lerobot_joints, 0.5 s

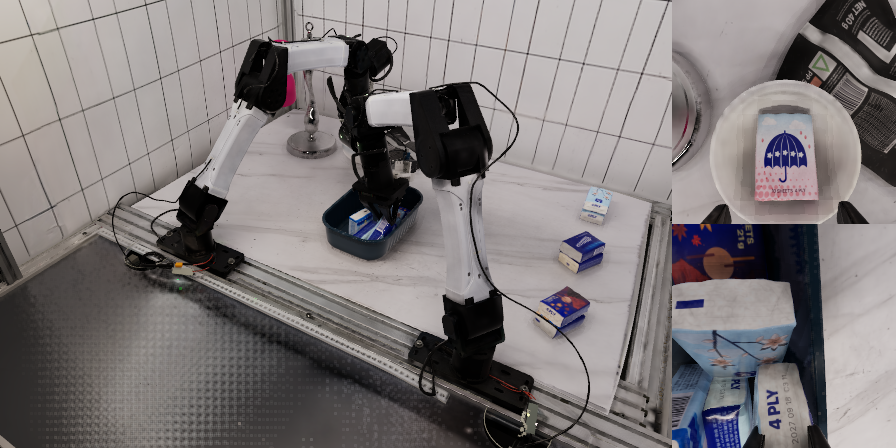R joints 55 115 92 -74 10 65, 225 -31 84, 9 -20 -98, -16 -97 18, 20. L joints -16 132 124 -61 -13 -28, 524 196 122, 41 12 -91, 25 -97 -1, 57. Camera -589 -391 718, 69 41 -59, 52 -86 1
{"right_j1.pos": 55.0, "right_j2.pos": 114.7, "right_j3.pos": 92.3, "right_j4.pos": -74.4, "right_j5.pos": 10.1, "right_j6.pos": 65.2, "right_grip.pos": 22, "left_j1.pos": -16.0, "left_j2.pos": 131.7, "left_j3.pos": 124.3, "left_j4.pos": -61.1, "left_j5.pos": -13.2, "left_j6.pos": -28.0, "left_grip.pos": 64}

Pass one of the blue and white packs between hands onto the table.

{"right_j1.pos": 55.2, "right_j2.pos": 110.4, "right_j3.pos": 108.4, "right_j4.pos": -89.9, "right_j5.pos": 10.8, "right_j6.pos": 65.4, "right_grip.pos": 8, "left_j1.pos": -16.0, "left_j2.pos": 131.7, "left_j3.pos": 124.3, "left_j4.pos": -61.1, "left_j5.pos": -13.2, "left_j6.pos": -28.0, "left_grip.pos": 65}
